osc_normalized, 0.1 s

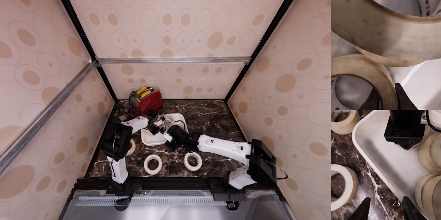R 233 49 121, 32 50 -81, 83 -56 -1, 44. L 363 135 28, 19 -24 -95, -74 -67 2, 25. Camera -56 65 797, 64 -1 -77, -1 -100 0

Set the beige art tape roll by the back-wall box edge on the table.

[0.158, -0.052, 0.038, -0.015, 0.009, -0.100, 0.00, 0.004, 0.015, 0.168, -0.005, -0.011, 0.026, 0.83]
